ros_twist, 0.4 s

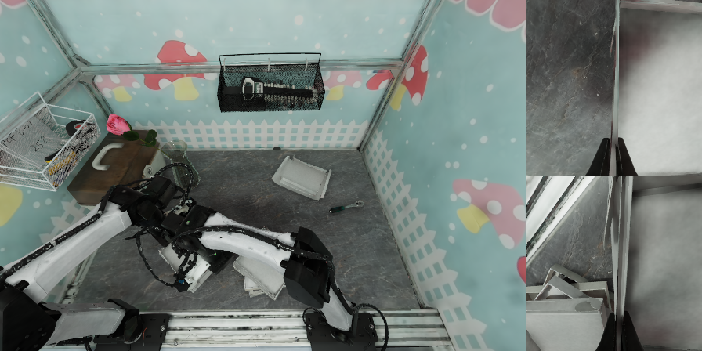R 154 55 126, 1 -4 -100, 67 75 -2, 4. L 229 202 130, 7 -7 -99, -64 -77 1, 4. Camera -53 -79 796, 62 0 -78, 0 -100 0

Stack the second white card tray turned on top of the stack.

right_twist: {linear: {x: -0.023, y: -0.106, z: 0.006}, angular: {x: 0.01, y: 0.00, z: -0.26}}
right_gripper: {position: 0.000}
left_twist: {linear: {x: 0.020, y: -0.130, z: 0.009}, angular: {x: 0.00, y: -0.02, z: -0.26}}
left_gripper: {position: 0.000}
